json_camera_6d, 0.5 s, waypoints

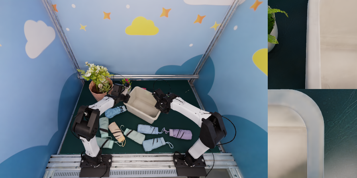R 215 149 879, 14 31 94, 84 47 -28, 23. L -50 62 954, 45 -1 89, 84 33 -42, 24. Camera 898, 1 -65 -76
{"right": {"position": [0.215, 0.149, 0.879], "rotation": [0.530, -0.825, 0.193, 0.837, 0.473, -0.276], "gripper": 0.023}, "left": {"position": [-0.050, 0.062, 0.954], "rotation": [0.292, -0.944, -0.156, 0.843, 0.331, -0.424], "gripper": 0.024}}

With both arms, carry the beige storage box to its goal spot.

{"right": {"position": [0.216, 0.148, 0.877], "rotation": [0.528, -0.828, 0.190, 0.839, 0.472, -0.272], "gripper": 0.000}, "left": {"position": [-0.049, 0.063, 0.951], "rotation": [0.293, -0.943, -0.157, 0.841, 0.332, -0.427], "gripper": 0.000}}
